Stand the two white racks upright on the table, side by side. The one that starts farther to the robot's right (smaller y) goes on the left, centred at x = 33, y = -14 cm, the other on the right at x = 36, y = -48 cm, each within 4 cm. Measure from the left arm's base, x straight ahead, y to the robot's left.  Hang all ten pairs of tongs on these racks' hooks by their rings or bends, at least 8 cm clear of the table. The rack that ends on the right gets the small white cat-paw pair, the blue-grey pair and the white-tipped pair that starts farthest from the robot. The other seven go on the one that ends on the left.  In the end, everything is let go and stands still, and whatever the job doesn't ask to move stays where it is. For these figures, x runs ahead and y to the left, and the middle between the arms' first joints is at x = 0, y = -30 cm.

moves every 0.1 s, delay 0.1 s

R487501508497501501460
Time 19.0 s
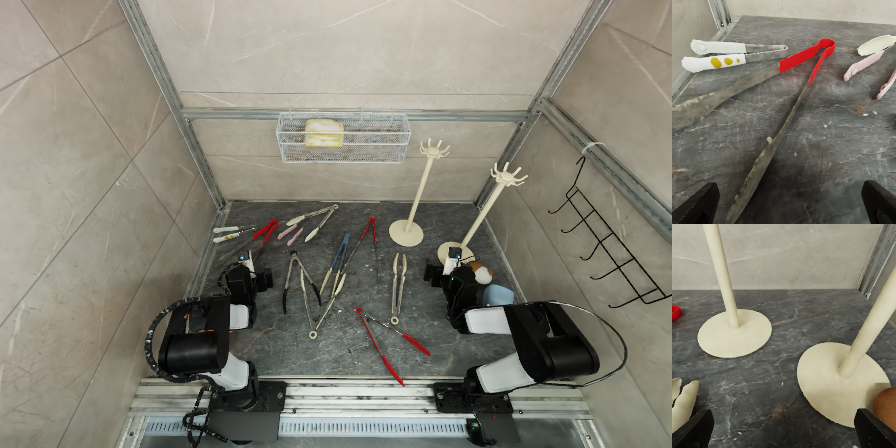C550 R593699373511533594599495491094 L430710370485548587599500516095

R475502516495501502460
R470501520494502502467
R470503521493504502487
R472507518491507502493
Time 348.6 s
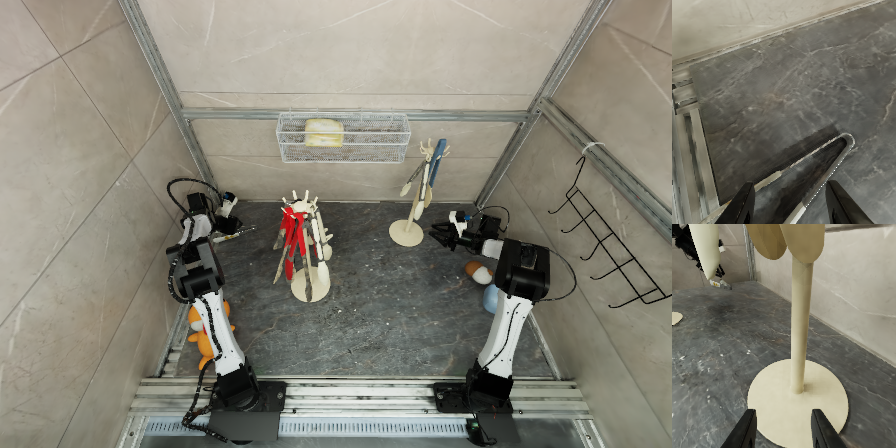C550 R592700408412514546546500589037 L403710423524573564593501463047

R508510501
R508508501500500500500
R507507501
R507506501
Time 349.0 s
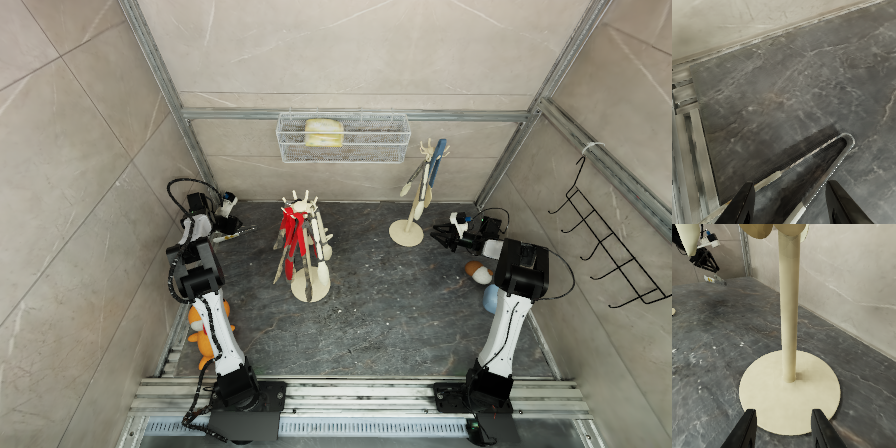C550 R594703409413516547548500588037 L403710423524573564593501463047

R506506501
R505505499
R503504498
R502502497
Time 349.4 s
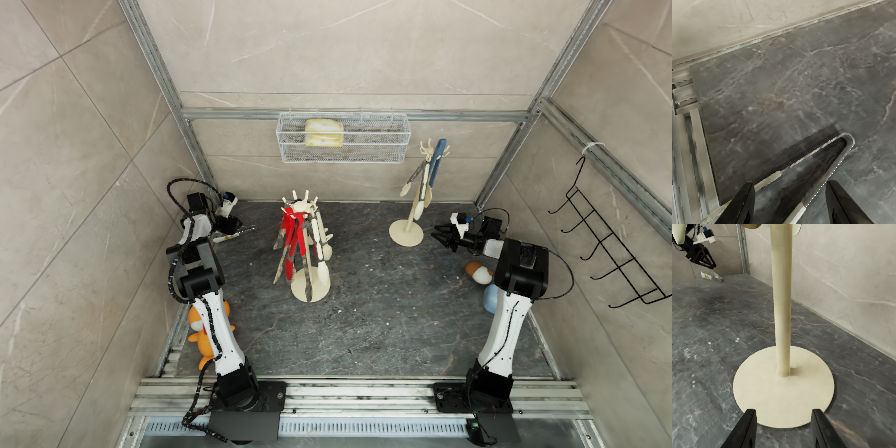C550 R596705410413516547548500588037 L403710423524573564593501463047

R501501498
R501501498
R501501498
R501501498
R501499497
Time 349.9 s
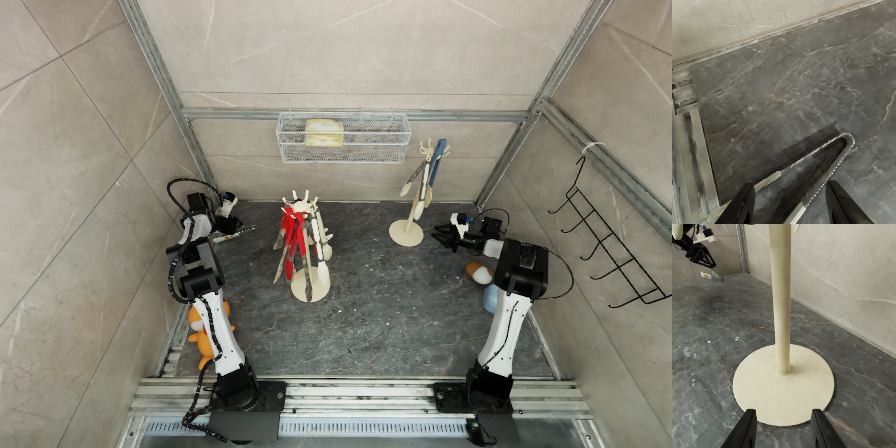C550 R596705410414516547548500588037 L403710423524573564593501463047

R500498498
R499497498
R498497498
R498498499
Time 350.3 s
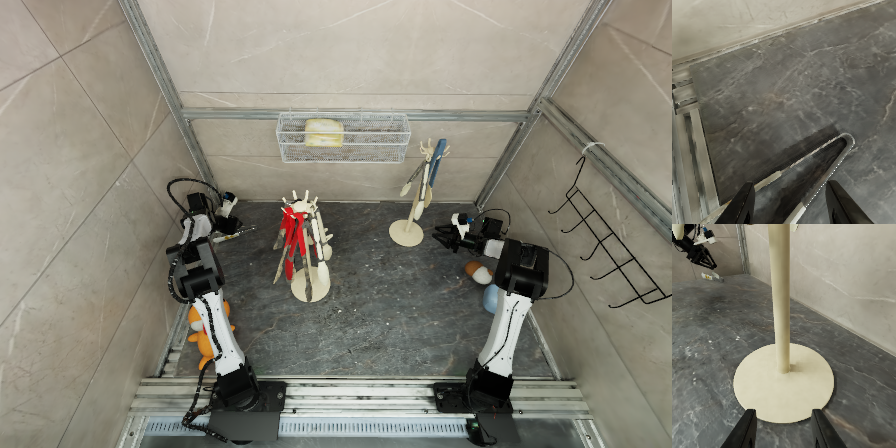C550 R597705410413516547548501588037 L403710423524573564593501463047

R499499499
hold
hold
R488503507500500499518
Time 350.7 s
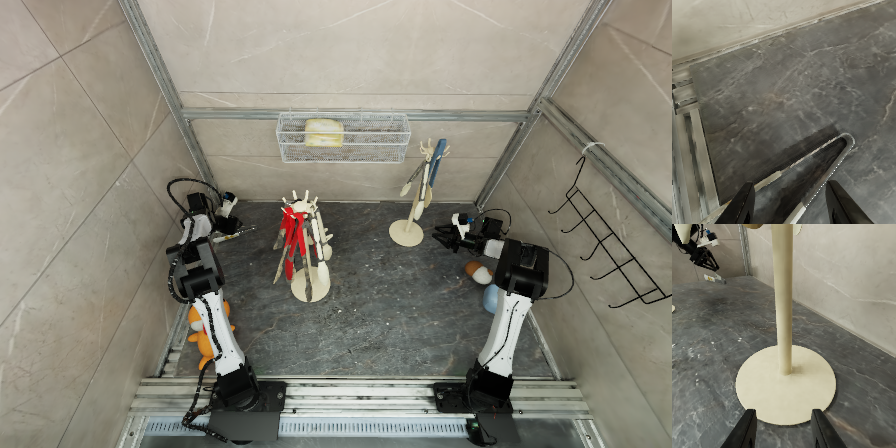C550 R596705410413515546547501588037 L403710423524573564593501463047

R476504514500500499518
R467507520500501499510
R461508524
R472506520499503499500
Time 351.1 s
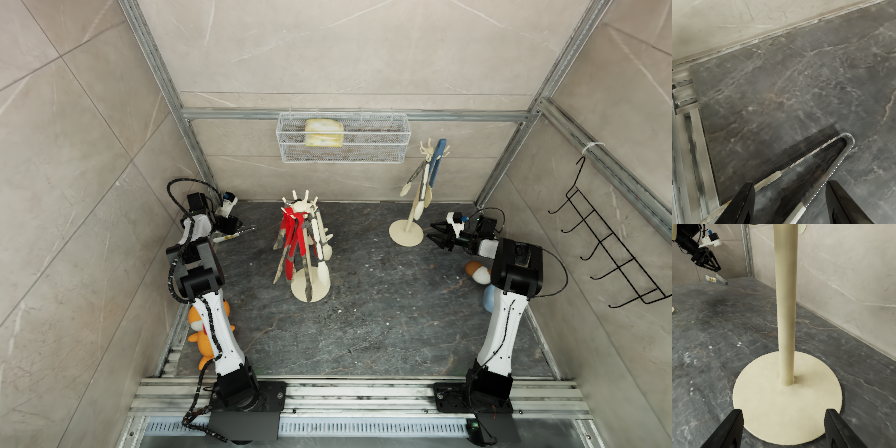C550 R590706412412514544545500589055 L403710423524573564593501463047

R480504519499504499500
R485500520500505499500
R486500520501505498500
R486501517501505498500
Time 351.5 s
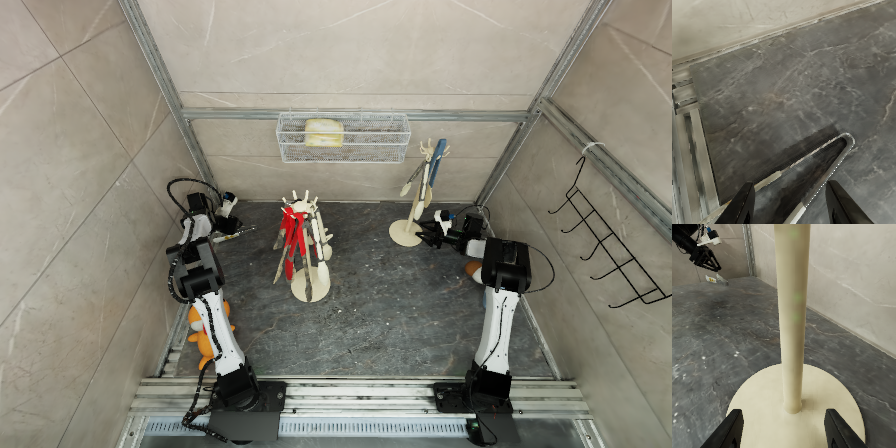C550 R583708416411515544544502590055 L403710423524573564593501463047

R485502514501504498500
R488501513500504499500
R491501513501504499500
R491501513501504499500
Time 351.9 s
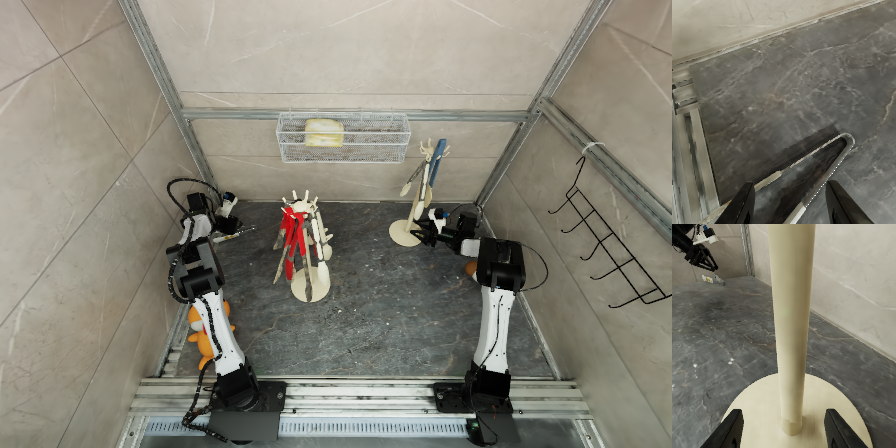C550 R578708418411515544545502590055 L403710423524573564593501463047

R491501512501504499500
R490501512501504499500
R491500511500504499500
R494500510501504499500
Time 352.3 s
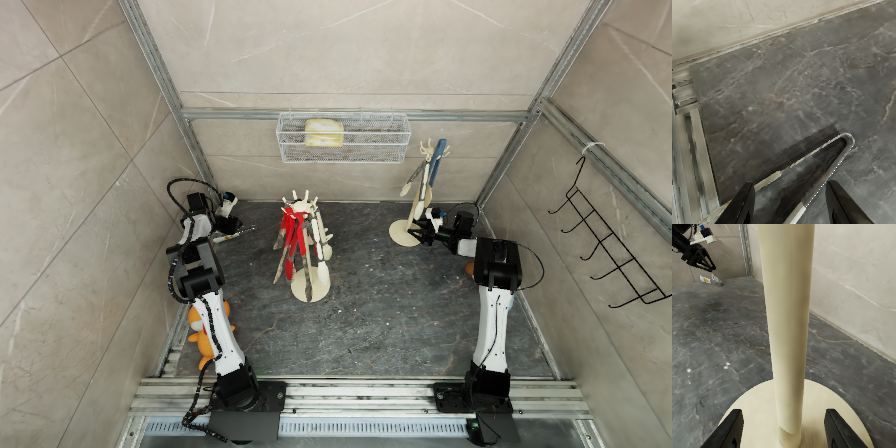C550 R576709420411515544545502589055 L403710423524573564593501463047

R497499508501504498500
R498500508501504498500
R499500507501503499500
R498500507501503499500
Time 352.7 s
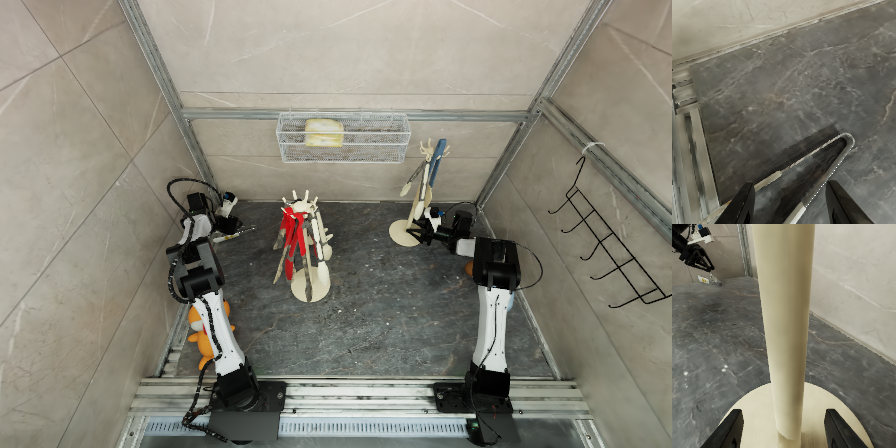C550 R575709421412515545545502589055 L403710423524573564593501463047

R498500506
R498500504
R499500502
hold
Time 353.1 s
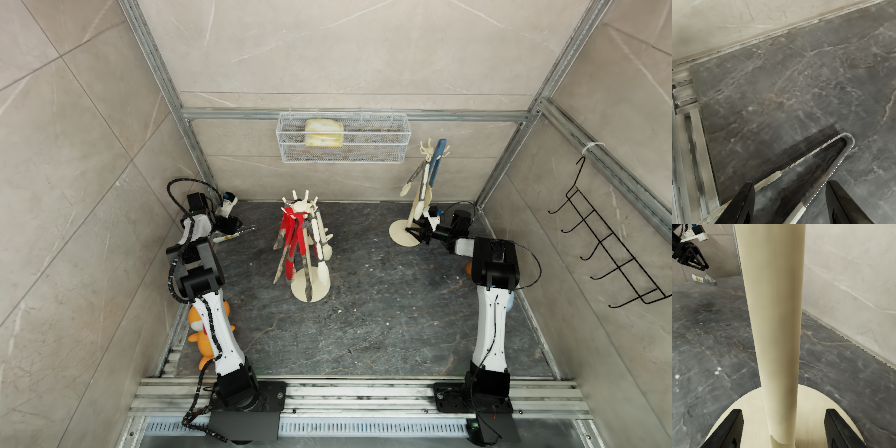C550 R575709422413515547547501588055 L403710423524573564593501463047

hold
hold
R501500499499500500460
R501500499499500500460
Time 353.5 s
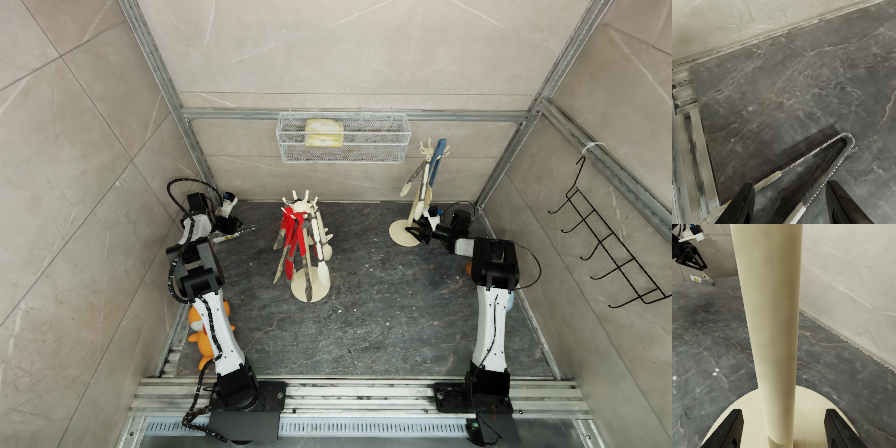C550 R575709422413515547548500588046 L403710423524573564593501463047

R501501499499500500463
R501500500500500500483
R501501500499501500484
R501500500499501500484
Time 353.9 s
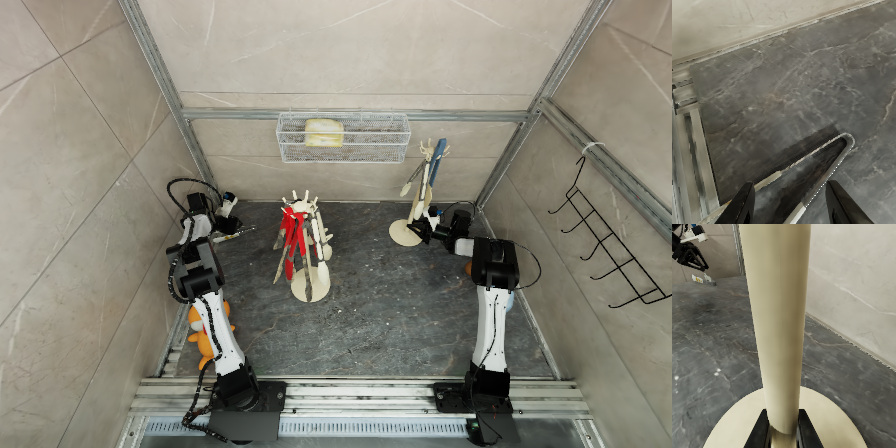C550 R574709422413515547547500588017 L403710423524573564593501463047

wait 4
R501491500
R500481499
R500468499
R500456499
R500444499
R499433499
R498435499505497501490
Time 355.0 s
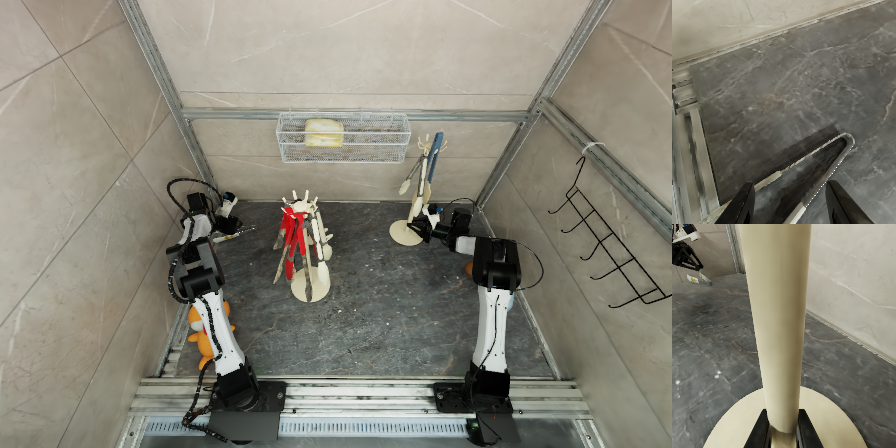C550 R575708422415520548550506586017 L403710423524573564593501463047

R497438499509496501490
R497439500513495501490
R496440500514494501490
R496440501515494501490
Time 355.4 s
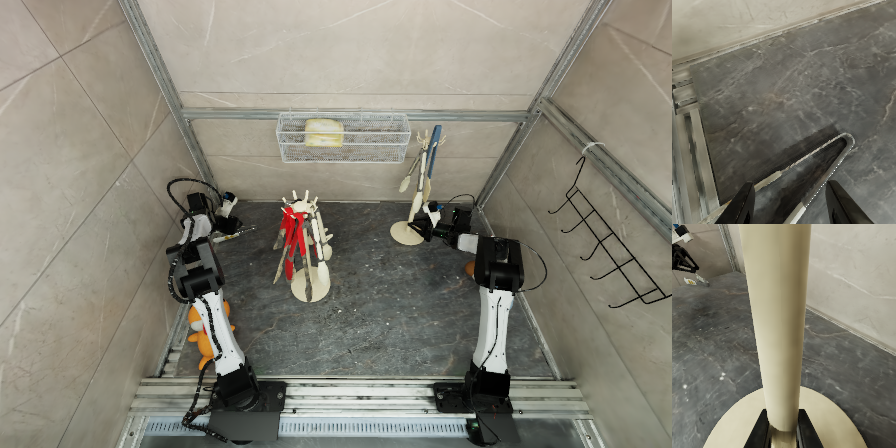C550 R575707422416523549552512585017 L403710423524573564593501463047

R496440501515494501490
R496442501515494501490
R496443502516494501490
R497444503517494501490
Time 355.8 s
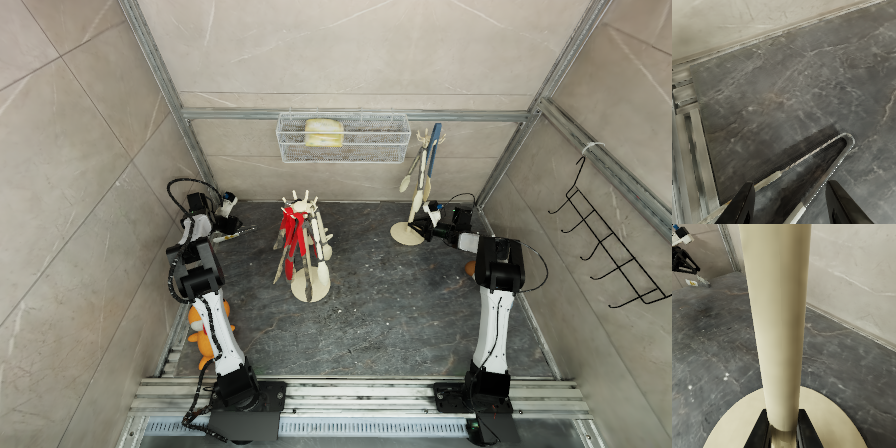C550 R575706421416524548552515584017 L403710423524573564593501463047

R497448503518494500490
R497456501517494500490
R497472499513495500490
R498490499508497500490
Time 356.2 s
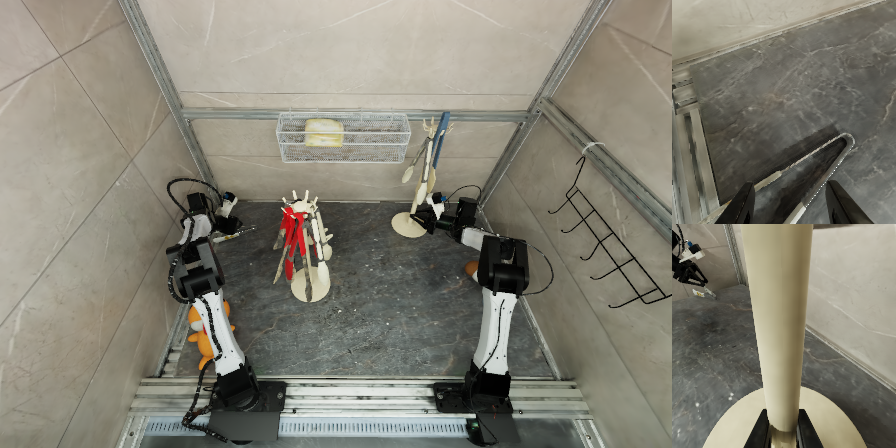C550 R574693422414518547549506587017 L403710423524573564593501463047

R500507501
R502516502497502499490
R503518503495504499490
R503518503494504499490
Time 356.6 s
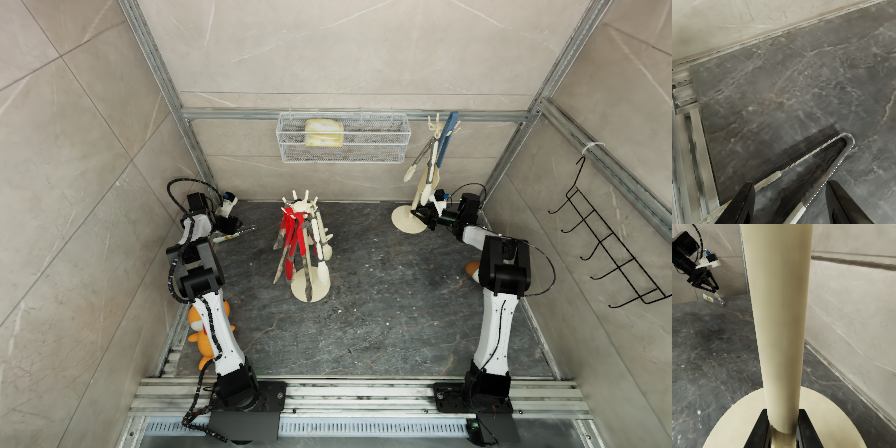C550 R573687422412513545545498589017 L403710423524573564593501463047

R503518503494504500490
R501520500494508500490
R498523497494511500490
R495523492495515500490
